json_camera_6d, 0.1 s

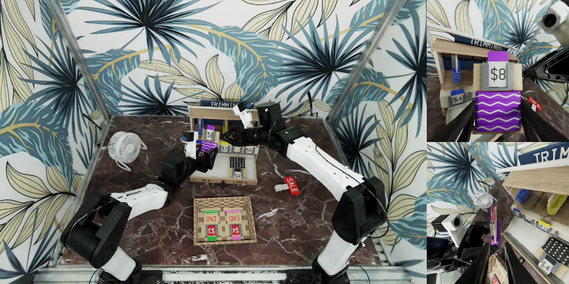R 44 -16 819, -80 3 60, 60 -2 80, 22. L -20 25 856, 59 -51 63, 79 18 -59, 66. Camera 879, 2 -62 -78
{"right": {"position": [0.044, -0.016, 0.819], "rotation": [-0.030, -1.000, 0.003, 0.595, -0.016, 0.803], "gripper": 0.022}, "left": {"position": [-0.020, 0.025, 0.856], "rotation": [-0.188, -0.841, -0.508, 0.785, 0.182, -0.592], "gripper": 0.066}}

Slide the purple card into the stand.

{"right": {"position": [0.035, -0.018, 0.824], "rotation": [-0.029, -1.000, -0.003, 0.595, -0.020, 0.803], "gripper": 0.022}, "left": {"position": [-0.021, 0.024, 0.854], "rotation": [-0.188, -0.840, -0.509, 0.786, 0.181, -0.590], "gripper": 0.055}}
